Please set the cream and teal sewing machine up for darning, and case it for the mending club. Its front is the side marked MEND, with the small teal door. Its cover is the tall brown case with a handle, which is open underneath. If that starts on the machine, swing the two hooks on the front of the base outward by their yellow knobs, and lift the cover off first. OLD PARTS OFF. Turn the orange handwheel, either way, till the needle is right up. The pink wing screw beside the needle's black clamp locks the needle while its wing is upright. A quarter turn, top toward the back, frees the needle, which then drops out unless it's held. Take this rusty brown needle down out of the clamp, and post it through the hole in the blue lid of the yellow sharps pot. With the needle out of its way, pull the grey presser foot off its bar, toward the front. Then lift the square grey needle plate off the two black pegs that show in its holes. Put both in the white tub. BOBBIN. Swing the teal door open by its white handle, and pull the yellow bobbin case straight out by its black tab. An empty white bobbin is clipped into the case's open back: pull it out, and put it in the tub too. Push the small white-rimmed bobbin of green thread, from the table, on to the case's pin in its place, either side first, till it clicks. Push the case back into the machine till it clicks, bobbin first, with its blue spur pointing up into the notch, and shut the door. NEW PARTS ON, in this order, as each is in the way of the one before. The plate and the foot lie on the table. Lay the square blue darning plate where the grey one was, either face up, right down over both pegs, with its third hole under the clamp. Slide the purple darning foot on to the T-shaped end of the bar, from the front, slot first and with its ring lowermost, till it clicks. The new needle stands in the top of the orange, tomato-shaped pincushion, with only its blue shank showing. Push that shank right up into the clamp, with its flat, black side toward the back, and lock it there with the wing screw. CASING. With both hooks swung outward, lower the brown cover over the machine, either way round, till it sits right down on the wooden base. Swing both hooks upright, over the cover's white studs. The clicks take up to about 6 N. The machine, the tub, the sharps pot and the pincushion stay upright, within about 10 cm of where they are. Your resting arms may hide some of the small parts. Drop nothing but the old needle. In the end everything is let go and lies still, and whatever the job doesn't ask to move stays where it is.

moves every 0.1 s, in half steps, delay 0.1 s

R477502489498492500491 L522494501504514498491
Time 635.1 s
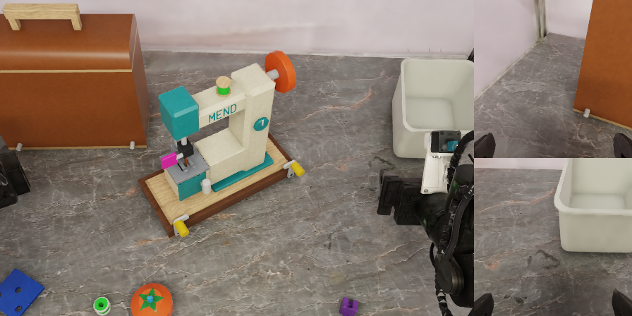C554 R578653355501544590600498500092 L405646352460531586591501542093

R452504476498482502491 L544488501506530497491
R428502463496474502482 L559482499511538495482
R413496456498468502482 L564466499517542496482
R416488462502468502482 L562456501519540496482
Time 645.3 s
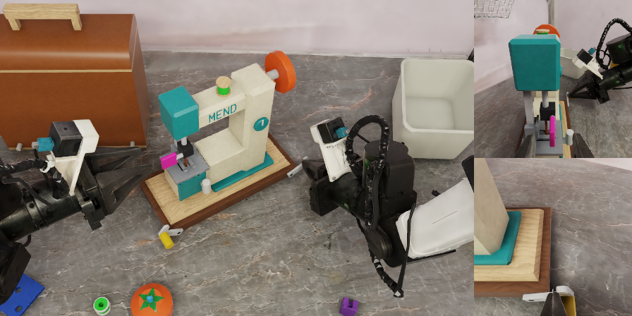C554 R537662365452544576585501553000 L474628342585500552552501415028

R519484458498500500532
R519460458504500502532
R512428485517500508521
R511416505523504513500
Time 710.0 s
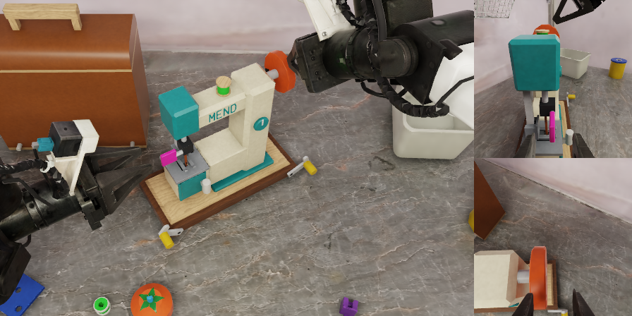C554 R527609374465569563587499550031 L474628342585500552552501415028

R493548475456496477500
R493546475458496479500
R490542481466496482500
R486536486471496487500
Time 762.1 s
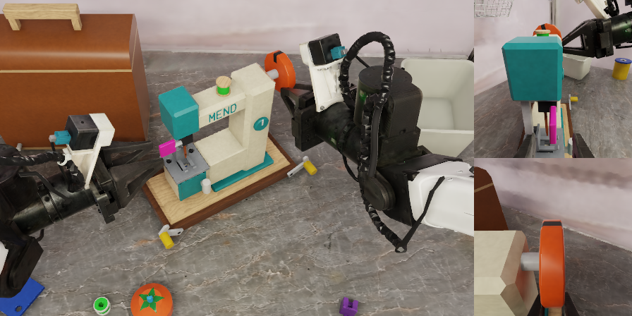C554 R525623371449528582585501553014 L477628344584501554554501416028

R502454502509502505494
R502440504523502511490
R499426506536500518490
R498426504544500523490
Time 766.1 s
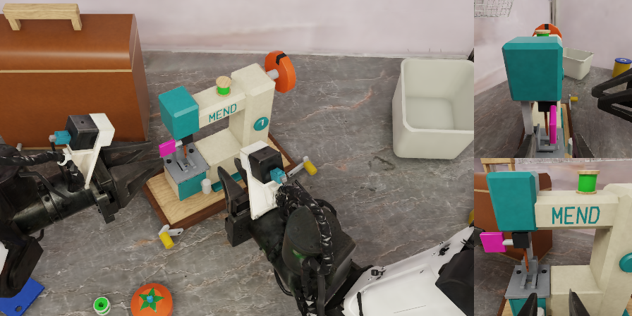C554 R500634341449505586586500551025 L477628344584501554554501416028

R461512506497500494500
R459514509497500494500
R463514506497498494500
R469510506496498496500
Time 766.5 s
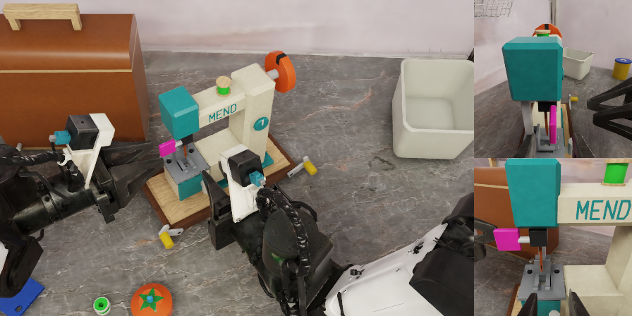C554 R496635342449506586586500551025 L477628344584501554554501416028

R477506509
R476504513
R478504516
R478504516
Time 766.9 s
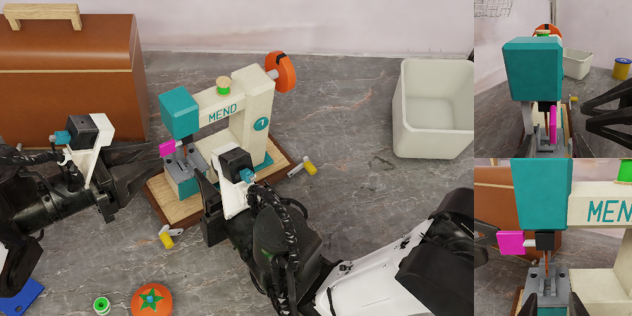C554 R494635344449506586586500551025 L477628344584501554554501416028

R482504516
R483506510
R487508507
R490508503
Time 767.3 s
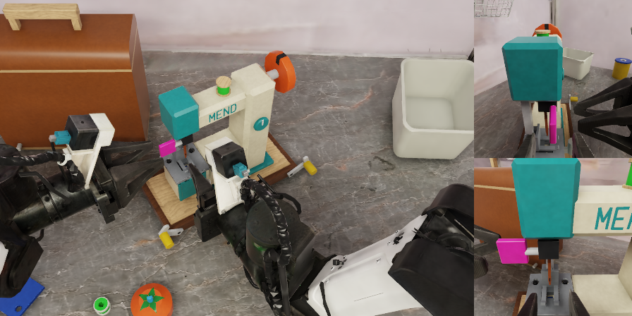C554 R493635345449506586586500551025 L477628344584501554554501416028

R490506503
R490506503
R490506503
R492504503
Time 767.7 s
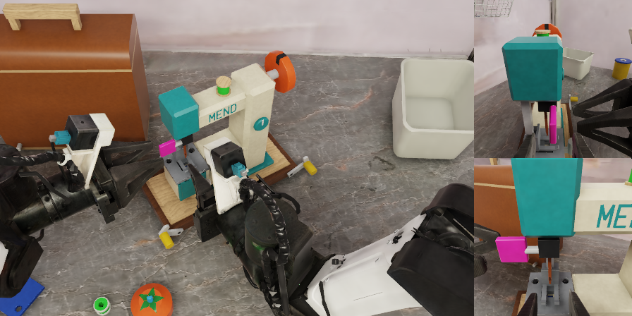C554 R492635345449507586586499551025 L477628344584501554554501416028

R494506501
R496504500
hold
hold
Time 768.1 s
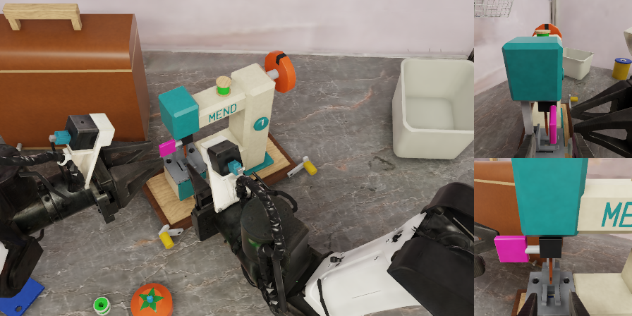C554 R492636346449508586586499551025 L477628344584501554554501416028

hold
hold
R491498511502498502500 L507502507
R484498520504498502500 L513504514500500496500
R484498518 L513504514
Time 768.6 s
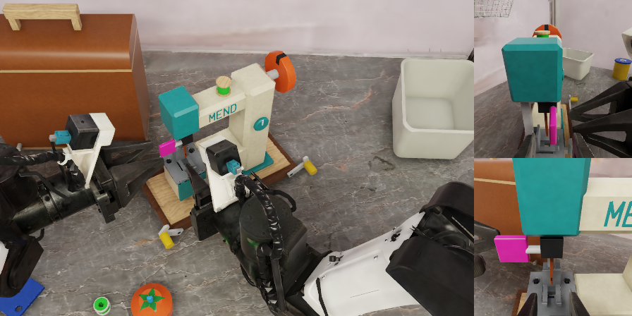C554 R490636347448508585585499552025 L479627345585499553553503415028

R488496519 L514510514
R490492519504498502500 L515512512
R488492521 L517508512496500500500
R492496515 L511512511
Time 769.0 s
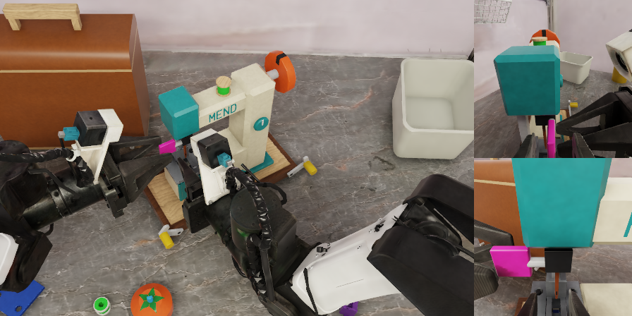C554 R488636350448507585585500553025 L481626346585498552552503415028

R495498511502498502500 L505516509494498501500
R497500512 L501520506492498501500
R494498517504500502500 L502522504492498501500
R494496519 L500522504492500501500
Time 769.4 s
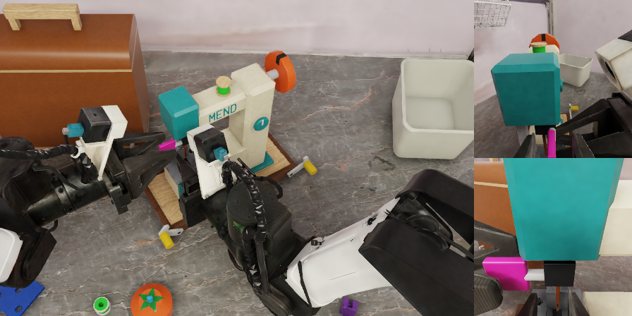C554 R487637352447507585585500553025 L482626347585497552552504415028

R494494513 L500520504492500501500
R499492508 L500516504492500501500
R502492504 L500508502
R502494502 L500506502
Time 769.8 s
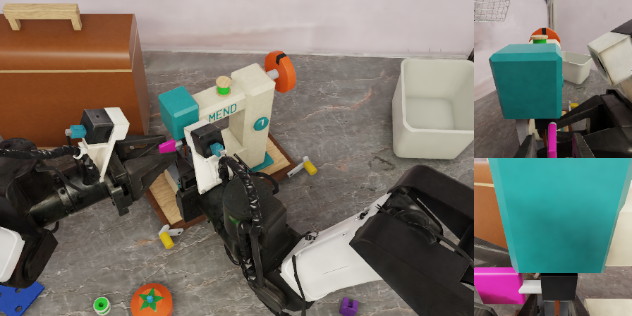C554 R486637353447506585585500553025 L482627347585499552552502415028

R502494502 L500506500
R502494502 L500506500
R502494502
R502494502
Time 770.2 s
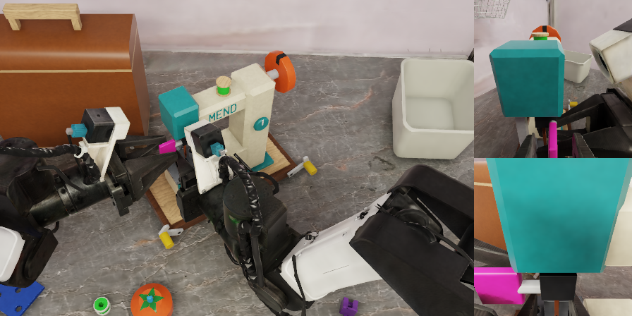C554 R486637354447506585585500553025 L482628347585500552552501415028

R500494502
R500494500
R500494500
hold
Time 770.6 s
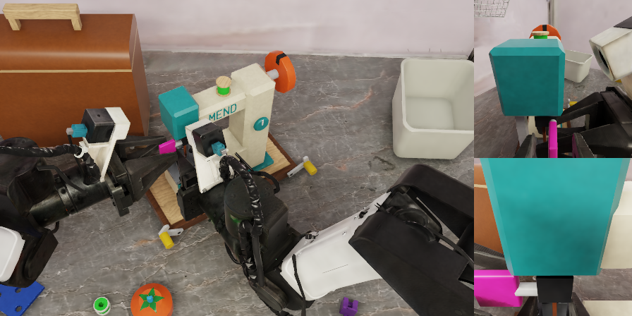C554 R486636354447505585585500553025 L482628347585500552552500415028

hold
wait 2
R500498500500500500491
R500498500500500500491
R500500500500500500485
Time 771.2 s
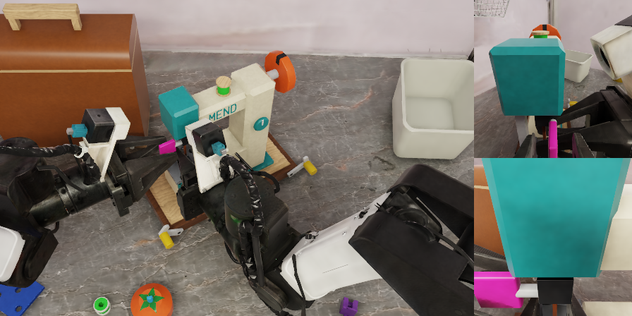C554 R486636354447505585585500553017 L482628347585500552552500415028

R500500500500500500487
R500500500500500500490
hold
hold
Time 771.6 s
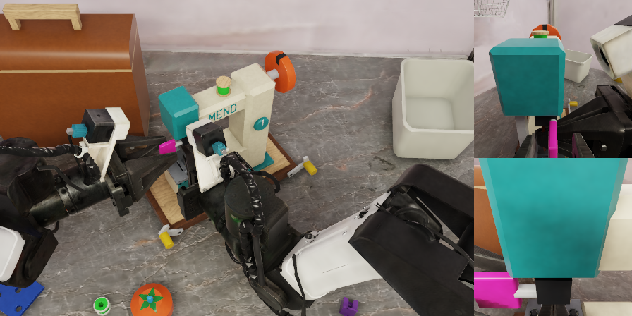C554 R486636354447505585585500553002 L482628347585500552552500415028

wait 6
L500498500502500500491
L500498500502500500491
L500498500502500500484
L500498500502500500486
L500498500502500500489
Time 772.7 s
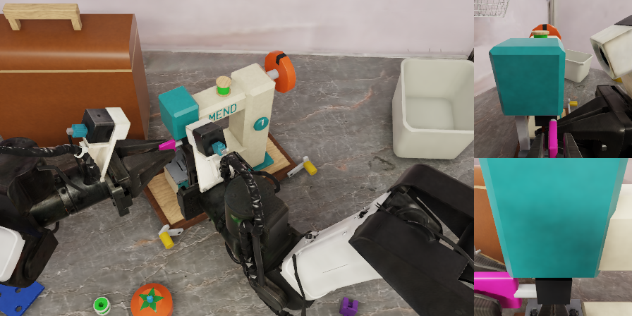C554 R486636354447505585585500553002 L482628347585500552552500415006

L500498500502500500494
L500498500500500500495
L500498500500500500495
L500498500463500475494
L500498500423502451494
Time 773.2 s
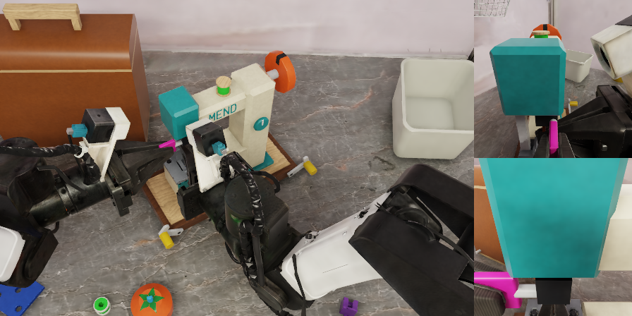C554 R486636354447505585585500553002 L482628347585500552552497415006

L500498500389502431494
L500500500372504421494
L500500500363504415494
L500498500359504413494
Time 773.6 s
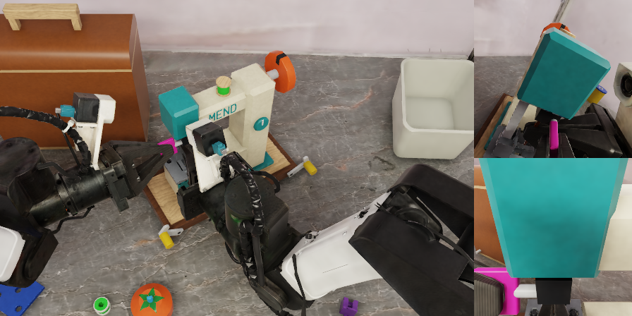C554 R486636354447505585585500553002 L482628347585500552541438433006

L500500500357504411494
L500498500357504411494
L500500500395502435494
L500500500434502460494
